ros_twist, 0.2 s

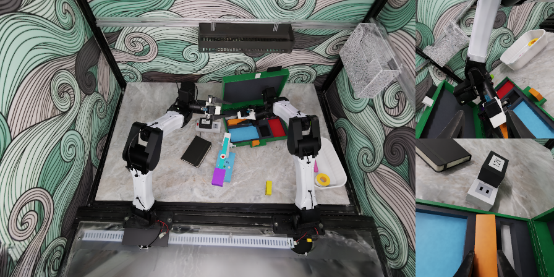R 479 -79 49, 2 83 -55, 92 20 34, 24. L 406 -13 231, -3 -100 -8, -74 8 -67, 45. Camera -159 45 956, 50 3 -86, 3 -100 -1

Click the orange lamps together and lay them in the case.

right_twist: {linear: {x: 0.017, y: 0.008, z: -0.015}, angular: {x: -0.27, y: 0.33, z: -0.05}}
right_gripper: {position: 0.011}
left_twist: {linear: {x: 0.000, y: 0.000, z: 0.000}, angular: {x: 0.00, y: 0.00, z: 0.00}}
left_gripper: {position: 0.046}
